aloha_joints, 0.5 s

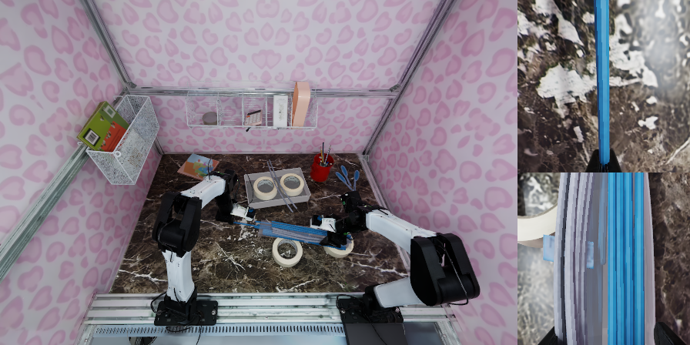R joints 8 84 44 -38 -29 -69, 249 -188 58, 9 50 -86, 98 -18 0, 63. L joints -17 114 81 -63 9 84, 316 179 48, -15 -12 -98, -97 19 12, 3. Camera -104 70 871, 64 -1 -77, -1 -100 0
[-0.294, 1.983, 1.409, -1.096, 0.151, 1.461, 0.04, 0.138, 1.472, 0.759, -0.667, -0.503, -1.212, 0.68]

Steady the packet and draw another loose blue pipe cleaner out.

[-0.105, 2.069, 1.531, -1.259, 0.137, 1.682, 0.00, 0.137, 1.472, 0.759, -0.667, -0.504, -1.212, 0.62]
